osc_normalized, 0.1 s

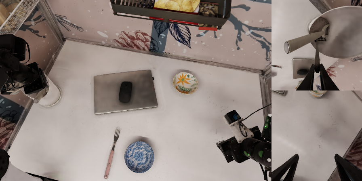R 316 -309 153, 38 11 -92, 57 -81 14, 86. L 378 417 174, 24 1 -97, 81 55 20, 12. Camera 148 0 758, 42 9 -90, 21 -98 0

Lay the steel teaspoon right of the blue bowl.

[0.000, 0.000, 0.000, 0.000, 0.000, 0.000, -1.00, 0.000, -0.009, 0.037, 0.025, -0.036, 0.012, 1.00]
